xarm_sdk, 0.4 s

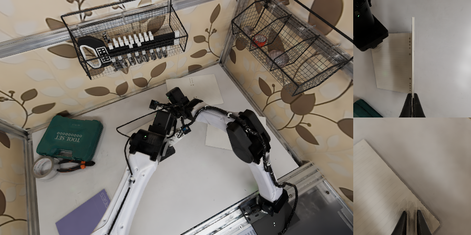R 528 -67 24, 37 56 -74, 80 -60 -6, 13. L 362 -19 146, 24 -15 -96, -97 -11 -23, 2. Camera 170 16 766, 40 -19 -90, -43 -90 1
right.set_servo_cartesian([527.9, -66.8, 24.0, -175.2, -42.1, 49.7])
right.set_gripper_position(115)
left.set_servo_cartesian([361.7, -19.1, 145.7, -166.7, -10.0, -86.1])
left.set_gripper_position(20)

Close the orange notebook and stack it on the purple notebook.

right.set_servo_cartesian([455.5, 2.7, 119.0, -177.8, -49.8, 57.7])
right.set_gripper_position(106)
left.set_servo_cartesian([291.5, 45.4, 187.6, -165.0, -10.2, -88.1])
left.set_gripper_position(0)
